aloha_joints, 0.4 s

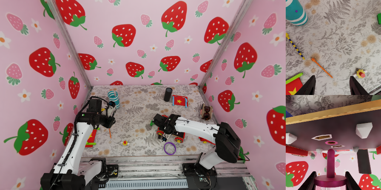R joints 52 90 61 -59 46 -94, 262 -170 120, 57 -43 -70, 59 80 -1, 46. L joints -3 62 60 -59 13 24, 253 256 190, 45 -26 -86, -49 -87 0, 53. Camera -132 66 863, 67 -2 -74, -2 -100 1
[-0.049, 1.086, 1.048, -1.032, 0.234, 0.413, 0.55, 0.908, 1.579, 1.066, -1.022, 0.799, -1.639, 0.47]

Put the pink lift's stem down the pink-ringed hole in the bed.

[-0.049, 1.086, 1.048, -1.032, 0.234, 0.413, 0.55, 0.907, 1.592, 1.043, -0.988, 0.796, -1.634, 0.00]
